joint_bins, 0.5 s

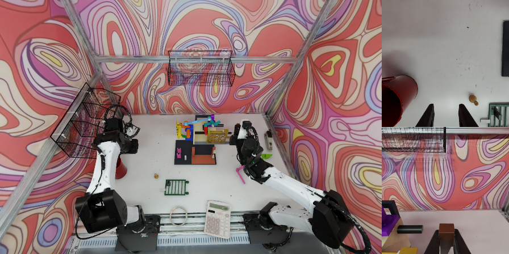R joints 32 68 38 29 33 1, 369 -184 292, 100 -2 -3, -2 -100 -1, 14. L joints 12 79 74 -62 7 11, 309 348 201, 40 -4 -91, -1 -100 5, 27. Camera -123 65 890, 64 -2 -77, -2 -100 1

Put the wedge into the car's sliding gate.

129 128 129 126 130 129 0 128 128 128 128 128 128 77
